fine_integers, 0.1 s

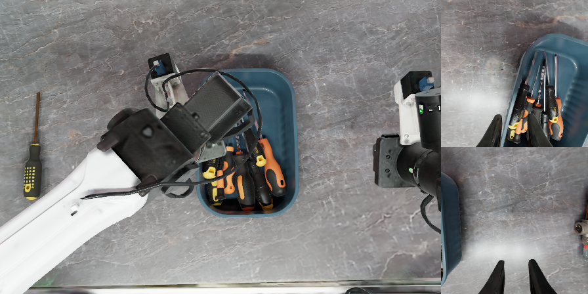R 256 -251 124, 33 6 -94, 3 -100 -5, 28. L 284 41 116, 30 -6 -95, 24 -96 14, 29. Camera 159 -1 777, 16 0 -99, -1 -100 0
25596,-25129,12376,-30458,-310,-5143,2780,28405,4117,11591,29821,4018,4486,2939

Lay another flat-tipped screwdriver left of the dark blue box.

25597,-25129,12376,-30458,-311,-5143,2776,28468,1281,11253,29930,4786,3608,2906
